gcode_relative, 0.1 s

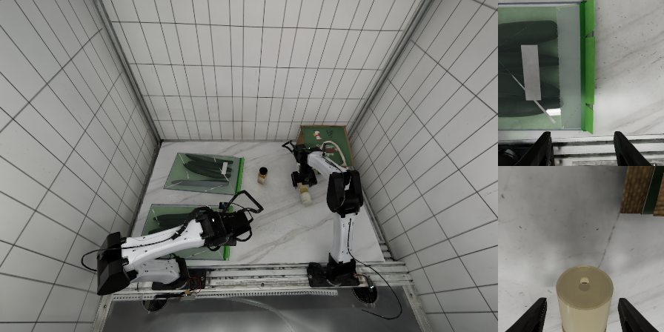R 408 -248 32, -2 -15 -99, 4 -99 15, 67. L 128 134 122, 30 0 -95, -4 -100 -1, 59. Camera -137 67 909, 61 -4 -79, -2 -100 3

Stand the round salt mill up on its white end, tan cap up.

T1 G91 G1 X-0.2 Y0.2 Z-0.6 A0.0 B0.0 C0.0 S67.1
T2 G91 G1 X0.0 Y0.0 Z0.0 A-0.1 B-0.2 C0.0 S60.0
